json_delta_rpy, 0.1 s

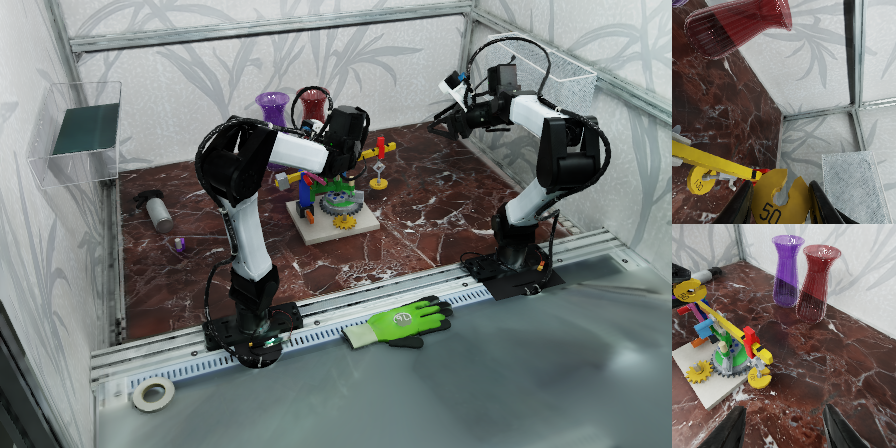R 292 -237 246, 66 65 -39, 71 -70 3, 51. L 310 -22 239, 87 -43 -24, 7 -37 93, 38. Camera -805 397 861, 76 -26 -60, -32 -95 0

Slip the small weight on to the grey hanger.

{"right": {"position": {"x": -10.9, "y": -6.8, "z": -4.5}, "rotation": {"roll": -0.7, "pitch": 1.3, "yaw": -1.0}, "grip": 0.55}, "left": {"position": {"x": -3.8, "y": -4.6, "z": -4.1}, "rotation": {"roll": 2.7, "pitch": -0.4, "yaw": 0.0}, "grip": 0.00}}
